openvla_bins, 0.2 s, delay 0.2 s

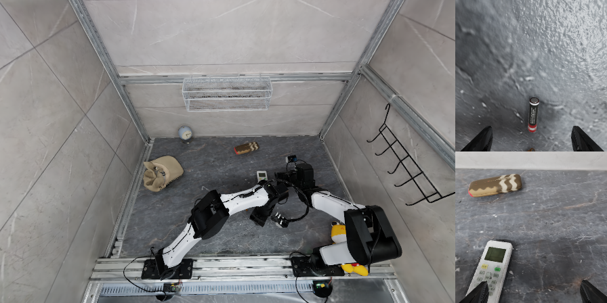R 285 111 933, -20 -24 95, 98 -10 18, 85. L 158 305 868, 2 64 77, -57 64 -52, 77. Camera 907, -1 -63 -78

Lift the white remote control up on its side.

116 127 131 97 131 127 223 122 122 126 124 122 99 244
